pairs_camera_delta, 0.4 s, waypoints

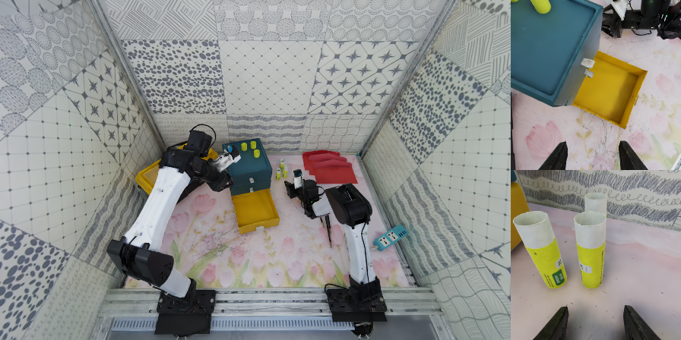R 184 60 1090, -37 -47 80, 92 -29 25, 46. L -102 35 745, 44 26 86, 62 60 -50, 42. Camera 901, 0 -63 -77

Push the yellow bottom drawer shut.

R: position x=-1 y=-15 z=-14 rotation rx=+2.0 ry=-0.4 rz=+0.2 | L: position x=+1 y=+4 z=-17 rotation rx=+0.2 ry=+0.4 rz=+0.0 grip=+1
